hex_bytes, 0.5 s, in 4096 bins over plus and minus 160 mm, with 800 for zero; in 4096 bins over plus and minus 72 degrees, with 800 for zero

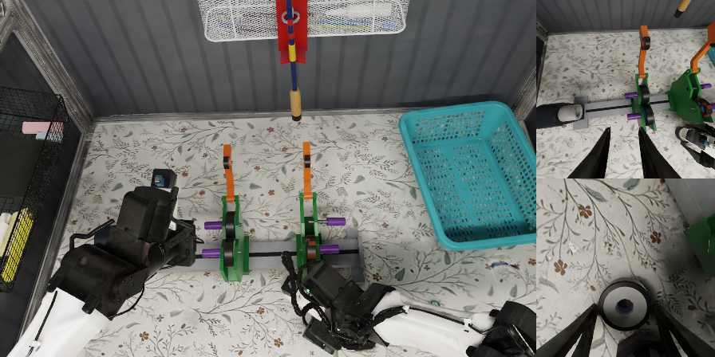R 47 909 221, -29 94 18, 53 0 85, 73. L -199 680 322, 10 77 62, 99 -3 -12, 33. Camera 924, -6 85 53, 100 7 0

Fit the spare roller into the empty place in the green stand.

8398077E77F88157FA429800800800800800800A16
